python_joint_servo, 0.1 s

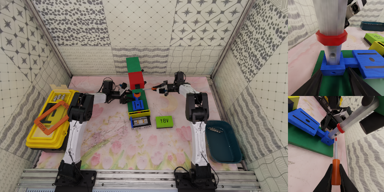R joints 4 146 113 -17 -68 -100, 551 -108 83, 17 94 -28, 66 10 74, 17. L joints -11 146 97 10 64 36, 518 50 38, 16 -95 -26, -98 -17 1, 59. Camera -120 -50 883, 60 2 -80, 2 -100 0
right.servo_j([0.064, 2.547, 1.964, -0.303, -1.195, -1.748])
right.gripper.move(0.017)
left.servo_j([-0.195, 2.552, 1.695, 0.167, 1.120, 0.626])
left.gripper.move(0.059)

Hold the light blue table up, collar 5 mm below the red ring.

right.servo_j([0.065, 2.550, 1.979, -0.315, -1.189, -1.760])
right.gripper.move(0.010)
left.servo_j([-0.195, 2.549, 1.695, 0.180, 1.102, 0.618])
left.gripper.move(0.048)
